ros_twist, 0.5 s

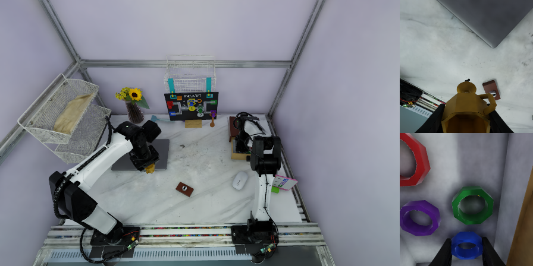R 421 -300 28, -3 1 -100, -99 12 3, 33. L 244 162 186, 1 -1 -100, 63 -78 1, 44. Camera -130 -54 881, 63 -1 -78, -1 -100 1

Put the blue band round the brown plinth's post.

right_twist: {linear: {x: 0.001, y: 0.018, z: 0.081}, angular: {x: 0.00, y: -0.05, z: 0.19}}
right_gripper: {position: 0.000}
left_twist: {linear: {x: 0.000, y: 0.000, z: 0.000}, angular: {x: 0.00, y: 0.00, z: 0.00}}
left_gripper: {position: 0.000}
